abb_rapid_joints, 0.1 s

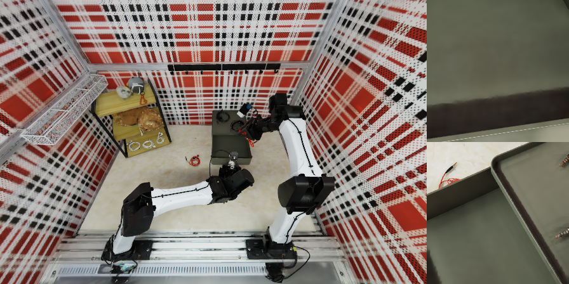R joints -1 106 117 -74 -42 -53, 420 -201 301, 36 66 -66, 88 -47 1, 34. L joints -69 122 97 -18 -51 -35, 317 -152 172, 89 -15 -43, -17 -99 -1, 28. Camera -51 -69 794, 64 0 -77, -1 -100 -1
T_ROB_R: MoveAbsJ [-0.9,106.1,117.4,-73.6,-42.1,-53.5], vmax, fine, tool0;
T_ROB_R: g_MoveTo 33.7;
T_ROB_L: MoveAbsJ [-68.8,121.9,97.0,-17.9,-51.0,-35.3], vmax, fine, tool0;
T_ROB_L: g_MoveTo 28.5;

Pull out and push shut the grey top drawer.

T_ROB_R: MoveAbsJ [4.7,111.3,121.6,-74.5,-40.9,-53.1], vmax, fine, tool0;
T_ROB_R: g_MoveTo 0.0;
T_ROB_L: MoveAbsJ [-68.5,121.3,96.9,-18.9,-50.4,-35.5], vmax, fine, tool0;
T_ROB_L: g_MoveTo 0.0;
